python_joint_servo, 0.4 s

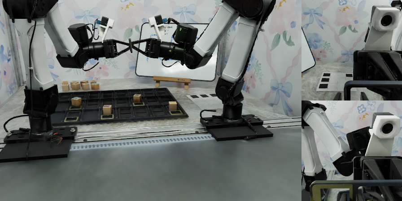R joints 42 77 21 70 -43 15, 175 5 262, 7 98 17, 99 -5 -10, 11. L joints -26 87 30 70 65 -17, 229 18 250, -4 -99 10, -99 5 11, 22. Camera -756 90 373, 93 -15 -32, -16 -99 0
right.servo_j([0.729, 1.337, 0.360, 1.219, -0.757, 0.258])
right.gripper.move(0.011)
left.servo_j([-0.448, 1.524, 0.531, 1.225, 1.135, -0.298])
left.gripper.move(0.022)

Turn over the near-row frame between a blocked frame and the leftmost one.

right.servo_j([0.731, 1.335, 0.359, 1.218, -0.750, 0.257])
right.gripper.move(0.000)
left.servo_j([-0.447, 1.516, 0.535, 1.205, 1.134, -0.283])
left.gripper.move(0.000)
